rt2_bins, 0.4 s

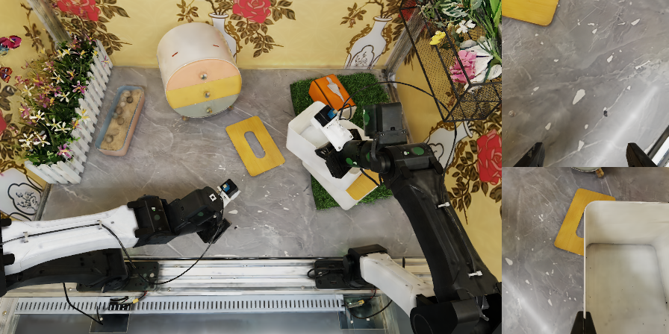R 257 -203 227, 48 47 -74, 70 -72 -1, 2. L 141 45 100, 36 -43 -83, -77 -64 0, 64. Camera -103 -20 846, 46 -2 -89, -1 -100 2

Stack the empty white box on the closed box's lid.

0 125 111 126 128 128 115 255 128 128 128 128 128 128 82
